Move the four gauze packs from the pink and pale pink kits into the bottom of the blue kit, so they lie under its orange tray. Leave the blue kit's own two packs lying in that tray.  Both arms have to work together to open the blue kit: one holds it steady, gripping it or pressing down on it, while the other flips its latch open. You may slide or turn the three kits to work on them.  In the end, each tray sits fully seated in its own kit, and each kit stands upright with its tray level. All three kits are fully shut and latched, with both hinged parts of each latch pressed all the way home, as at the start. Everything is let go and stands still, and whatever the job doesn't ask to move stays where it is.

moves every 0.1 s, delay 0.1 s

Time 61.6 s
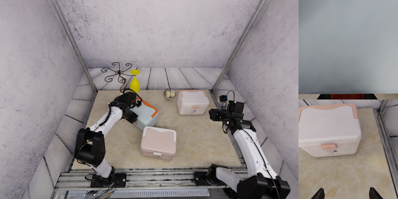C550 R605662369502565576600500496058 L474689369523593530579500439038

L500499500500500499495
L500499500500500499495
hold
hold
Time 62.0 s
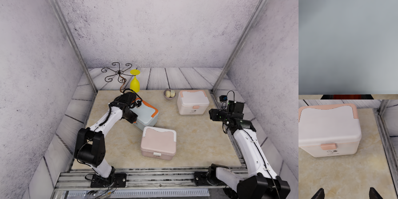C550 R605662369502565576600500496058 L474689369523593530579500439033

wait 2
L501500500
L502501501
L502503500
L501505499
L501505500
L500503500
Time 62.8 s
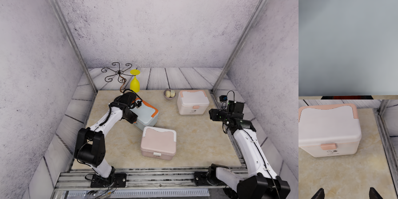C550 R605662369502565576600500496058 L474690369523593530579499439033

L500500501
hold
L501500501500500500495
L501500501500500500495
